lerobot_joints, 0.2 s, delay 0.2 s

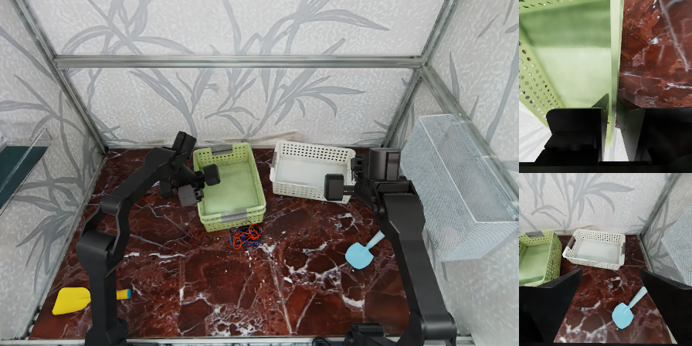R joints 0 70 75 -45 1 1, 350 -307 281, 77 -2 -64, -3 -100 0, 86. L joints -18 120 104 -53 5 150, 464 141 103, 31 -20 -93, -16 95 -25, 7. Camera -122 -55 887, 64 0 -77, -1 -100 0
{"right_j1.pos": -0.1, "right_j2.pos": 69.7, "right_j3.pos": 74.7, "right_j4.pos": -45.2, "right_j5.pos": 1.2, "right_j6.pos": 1.0, "right_grip.pos": 100, "left_j1.pos": -17.5, "left_j2.pos": 120.0, "left_j3.pos": 104.3, "left_j4.pos": -53.4, "left_j5.pos": 5.3, "left_j6.pos": 150.1, "left_grip.pos": 8}

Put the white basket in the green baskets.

{"right_j1.pos": -0.1, "right_j2.pos": 69.7, "right_j3.pos": 74.7, "right_j4.pos": -45.2, "right_j5.pos": 1.2, "right_j6.pos": 1.0, "right_grip.pos": 100, "left_j1.pos": -17.6, "left_j2.pos": 119.6, "left_j3.pos": 105.7, "left_j4.pos": -55.2, "left_j5.pos": 5.2, "left_j6.pos": 150.1, "left_grip.pos": 38}
